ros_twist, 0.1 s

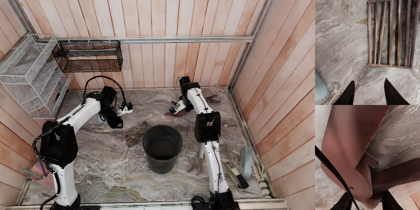R 563 -251 22, 25 -12 -96, 89 43 18, 45. L 411 148 91, 12 -25 -96, -87 -50 2, 46. Camera -120 -57 884, 64 -1 -77, -2 -100 -1

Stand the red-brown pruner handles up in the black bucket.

right_twist: {linear: {x: 0.000, y: 0.000, z: 0.000}, angular: {x: 0.00, y: 0.00, z: 0.00}}
right_gripper: {position: 0.000}
left_twist: {linear: {x: 0.003, y: -0.004, z: 0.000}, angular: {x: 0.00, y: 0.00, z: 0.00}}
left_gripper: {position: 0.046}
